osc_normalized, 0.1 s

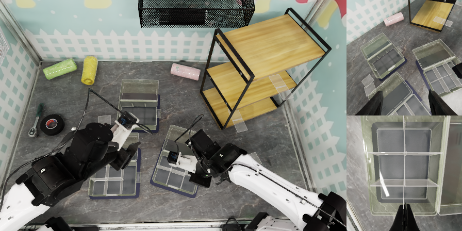R 192 -108 81, 8 25 -97, 95 -30 0, 1. L 250 97 251, 64 -42 -64, -62 -77 -13, 65. Camera -5 -3 863, 47 -5 -88, -2 -100 4

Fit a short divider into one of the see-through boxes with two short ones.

[0.002, 0.001, -0.016, 0.000, 0.000, 0.000, 1.00, 0.000, 0.000, 0.000, 0.000, 0.000, 0.000, -0.40]
